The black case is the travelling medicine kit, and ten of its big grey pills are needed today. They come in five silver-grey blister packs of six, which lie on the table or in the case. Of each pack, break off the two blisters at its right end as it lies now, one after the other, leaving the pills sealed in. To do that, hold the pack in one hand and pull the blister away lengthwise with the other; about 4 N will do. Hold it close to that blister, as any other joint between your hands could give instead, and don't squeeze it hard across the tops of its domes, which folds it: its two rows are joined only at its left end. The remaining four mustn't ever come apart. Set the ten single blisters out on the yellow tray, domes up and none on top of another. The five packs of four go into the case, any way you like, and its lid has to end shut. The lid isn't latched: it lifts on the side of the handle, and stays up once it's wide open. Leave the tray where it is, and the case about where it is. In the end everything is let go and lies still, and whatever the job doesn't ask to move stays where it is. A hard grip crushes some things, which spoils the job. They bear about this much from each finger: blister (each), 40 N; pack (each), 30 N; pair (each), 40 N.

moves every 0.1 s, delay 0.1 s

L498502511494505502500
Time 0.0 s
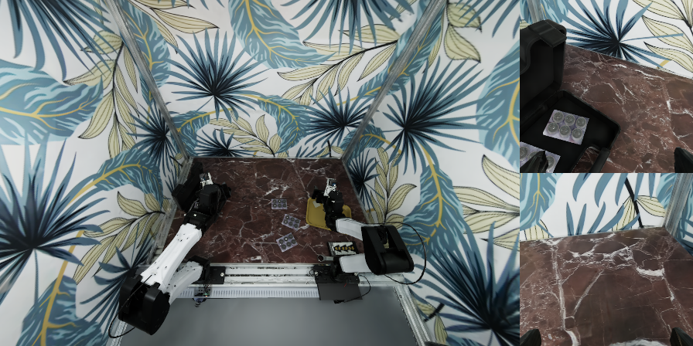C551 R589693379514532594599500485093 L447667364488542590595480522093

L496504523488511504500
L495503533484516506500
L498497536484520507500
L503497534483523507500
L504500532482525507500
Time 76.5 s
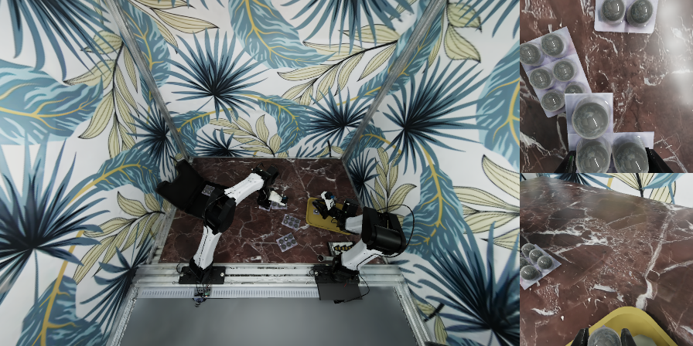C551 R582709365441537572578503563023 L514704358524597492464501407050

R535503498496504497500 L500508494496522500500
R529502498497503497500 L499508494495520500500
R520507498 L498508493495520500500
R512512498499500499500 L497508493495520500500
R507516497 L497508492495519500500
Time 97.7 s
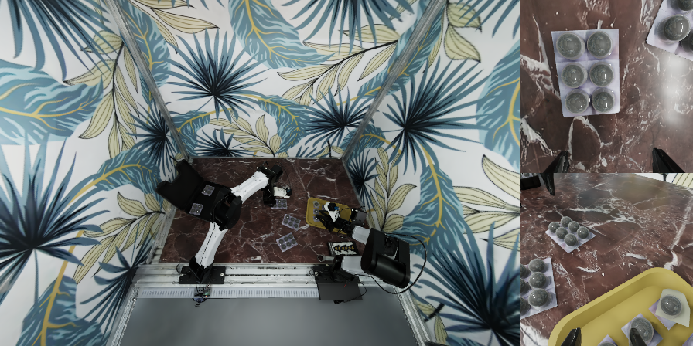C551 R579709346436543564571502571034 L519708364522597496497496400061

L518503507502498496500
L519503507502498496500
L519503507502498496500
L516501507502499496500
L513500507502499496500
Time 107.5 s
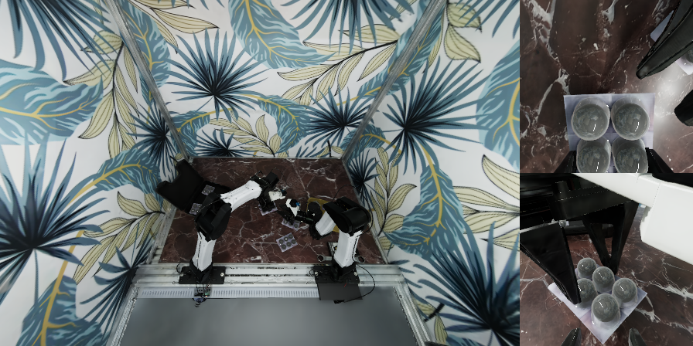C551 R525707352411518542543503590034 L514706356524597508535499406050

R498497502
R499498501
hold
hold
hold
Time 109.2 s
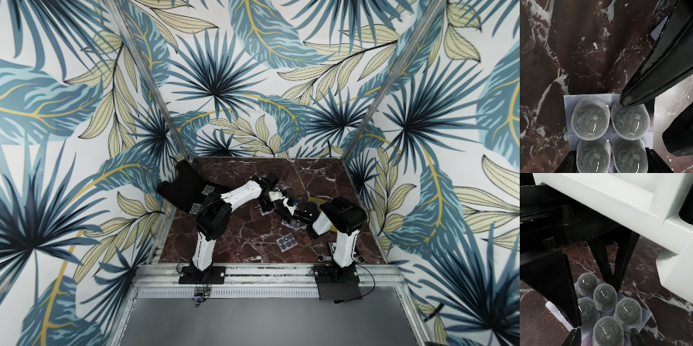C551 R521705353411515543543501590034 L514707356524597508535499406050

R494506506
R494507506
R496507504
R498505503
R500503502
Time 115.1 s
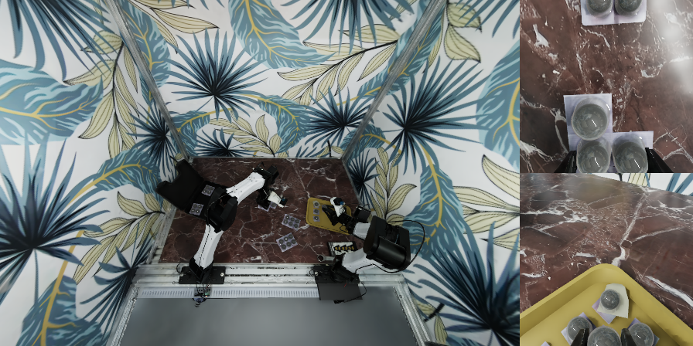C551 R592712356449543575583500556023 L513706359520597489453500412050

R506514494 L503502492496517498500
R501510496 L502502491496514498500
R499508498501498502500 L502501491496512498500
R499506498502499502500 L503501491496511498500
R499505498502499502500 L503501492496510498500
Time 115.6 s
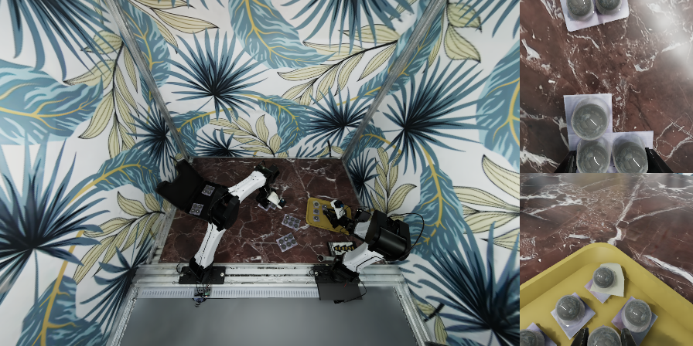C551 R594717355450545574583501556023 L513706358519597486441499419050

R498506497501499503500 L503502492496509498500
R497508495500499503500 L503503491495509498500
R496506495500499504500 L503502491495515498500
R496503494500499504500 L503502492495520498500
R496500494500499504500 L503502492495517498500
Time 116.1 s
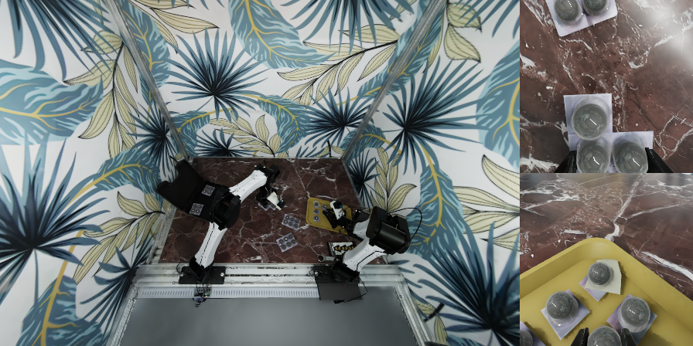C551 R594720356450544575583499556023 L513706359517597484431500428050

R496500494500499504500 L501502489495512499500
R496500493499499504500 L500502488495507499500
R496501493499499504500 L501501489495504499500
R496501494499499504500 L502501490495503498500
R497500496499499503500 L502502491495502498500
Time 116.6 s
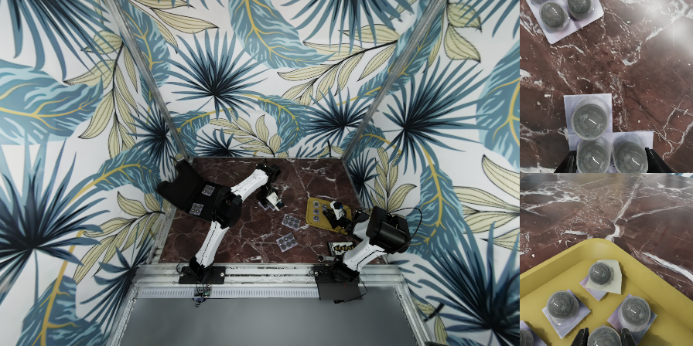C551 R594720355449543575583499556023 L513706359515597481425499434050

R497500497 L503502492496501498500
R499501498 L502502494497500499500
L501502496
L500503496
L500503497
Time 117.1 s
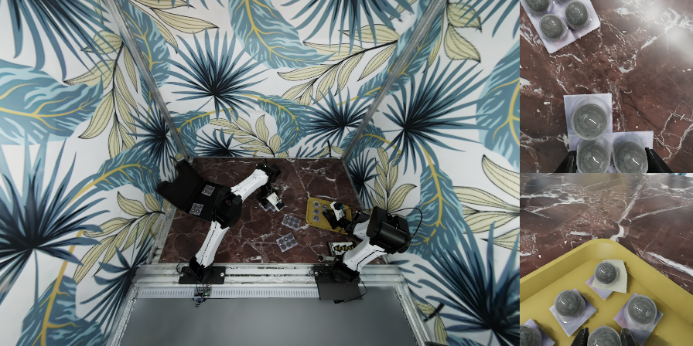C551 R593719355448542574582501557023 L514706357517596478424498435050

L499503498
L499502499
hold
hold
hold
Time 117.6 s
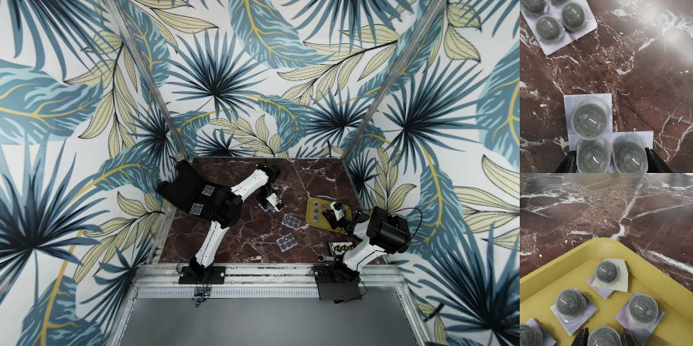C551 R593720355448542574582502557023 L513706357516596477424497435050

R500500501500500500514
R500500501500500500511
R500500501500500500507
hold
hold
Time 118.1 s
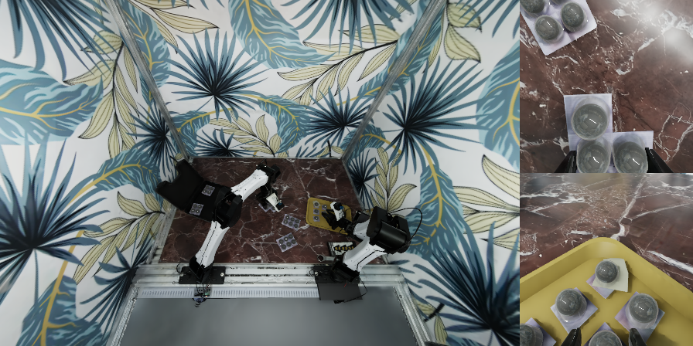C551 R593720354448542574582502557034 L513706357516596477424497435050

hold
R499486501
R498472501500499500500
R487466501501494501500
R476468501502490502500
R460483496500484506500
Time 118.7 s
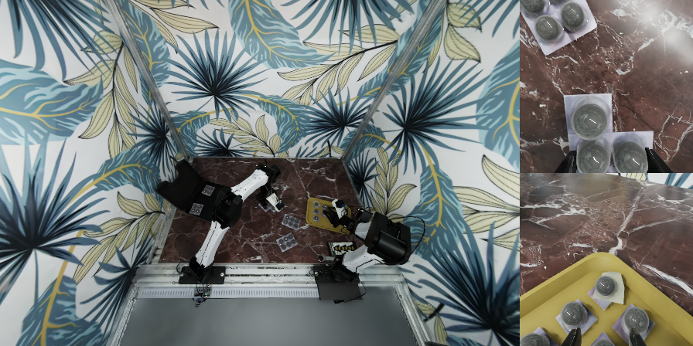C551 R590711355444541572579500561034 L513706357516596477424497435050

R452492493500481507500
R460493496502484506500
R460492497503483506500
R458492498504483506500
R462491499504484505500
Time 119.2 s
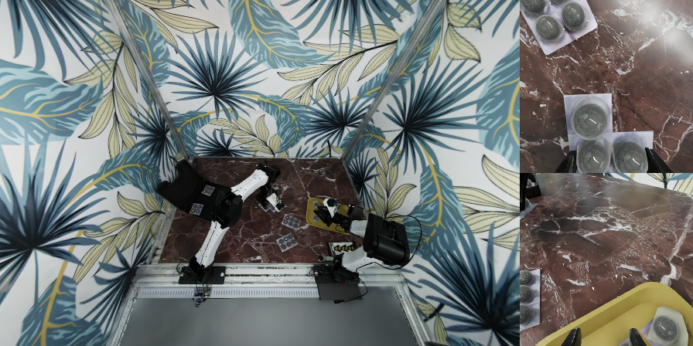C551 R575710353428537559565506576034 L513706357516596477424498435050

R461489501505484506500
R460489502505483506500
R463489503505484506500
R462487503506484506500
R460486503506483506500
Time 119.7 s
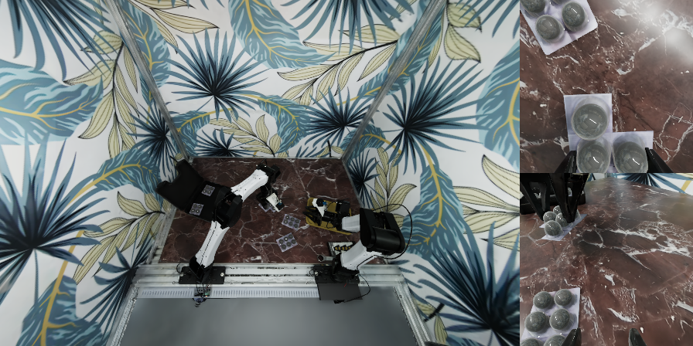C551 R560709351415530542546507588034 L513706357517596477424498435050

R463488502506485506500
R462488502506484506500
R460488501506484507500
R463487502506485506500
R461487502505485506500
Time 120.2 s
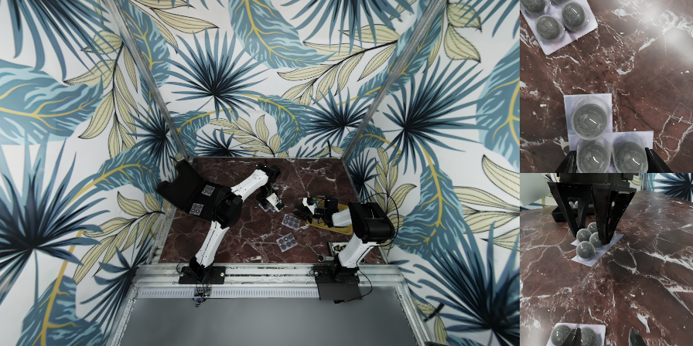C551 R544708351405523523525506597034 L513706357517596477424498435050

R460488502505485506500
R464490502504487505500
R466492502503491504500
R470493503503495503500
R472494504503497502500
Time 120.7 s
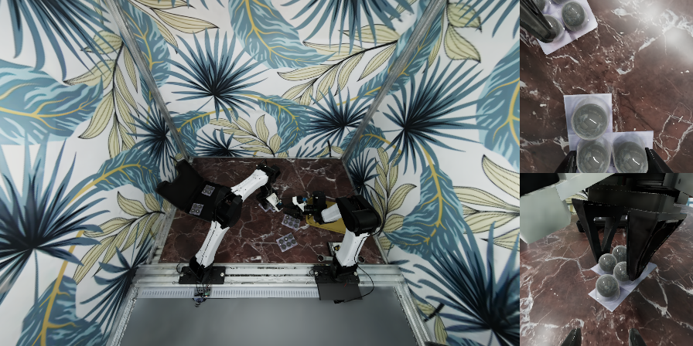C551 R531706350402517508509504600034 L513706357516596477424498435050

R479495506503499502500
R483495509503502501500
R485497510503503500500
R485497509502503500500
R486497509502503500500
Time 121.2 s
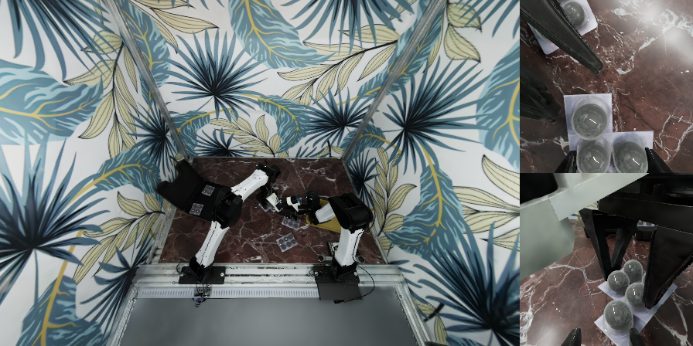C551 R524706349401516504505504600034 L513706357516596477424498435050

R489498509502503500500
R489499509502503500500
R489500508502503500500
R487500507502503500500
R489499506502502500500
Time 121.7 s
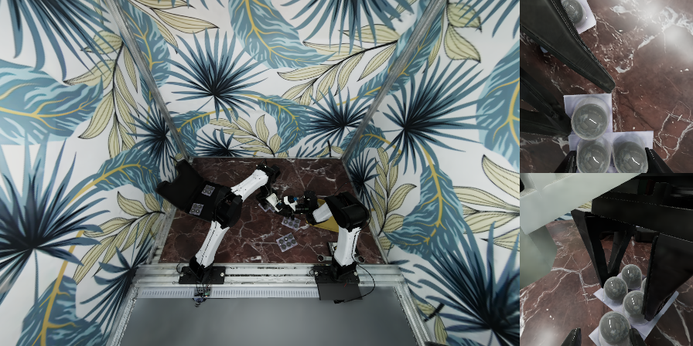C551 R521707351401516506506504600034 L513707357515596477424497435050

R492498505 L502499501
R494498504 L502499501
R495498504 L502499501
R496498504 L502499501
R496498504 L502499501
